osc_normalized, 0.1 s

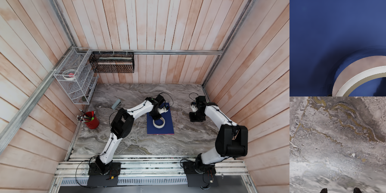R 302 -326 78, 14 -1 -99, 0 -100 1, 29. L 348 -52 40, 8 -23 -97, -91 -41 2, 12. Camera -115 51 892, 63 -1 -78, -1 -100 0

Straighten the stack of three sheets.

[0.000, -0.003, 0.003, 0.000, 0.000, 0.000, 0.35, -0.003, -0.002, -0.017, 0.000, 0.000, 0.000, 1.00]
